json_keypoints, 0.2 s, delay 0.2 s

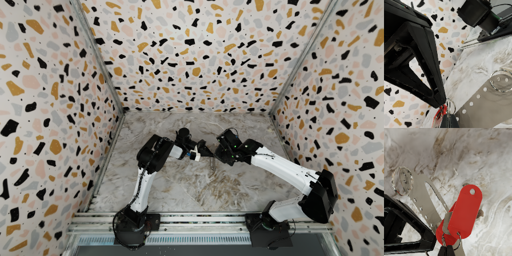R 267 -82 164, 42 23 -88, -39 -83 -40, 2. L 282 -52 146, -50 -87 0, -49 28 -82, 2. Camera -144 77 874, 64 -3 -76, -1 -100 3
{"right": {"points": [216.8, -109.7, 269.4, 271.5, -72.9, 168.6, 263.0, -91.0, 159.8]}, "left": {"points": [342.0, 51.8, 145.3, 277.1, -49.3, 136.9, 287.7, -55.3, 154.7]}}

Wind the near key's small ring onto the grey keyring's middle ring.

{"right": {"points": [203.6, -108.7, 253.5, 248.8, -73.0, 147.8, 241.0, -89.9, 140.6]}, "left": {"points": [348.5, 48.5, 147.5, 287.5, -55.0, 140.0, 297.8, -60.3, 156.3]}}
